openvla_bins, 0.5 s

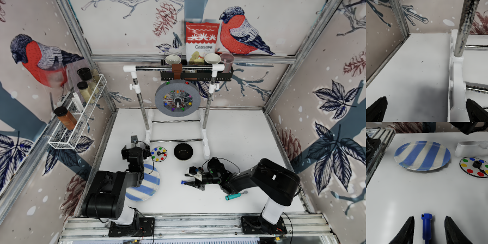R 20 303 840, -91 19 36, 9 -78 62, 38. L -268 137 910, -30 -47 83, 95 -13 27, 99. Camera 894, 1 -63 -77

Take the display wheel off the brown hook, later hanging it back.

122 76 116 117 137 199 115 128 128 128 128 128 128 254
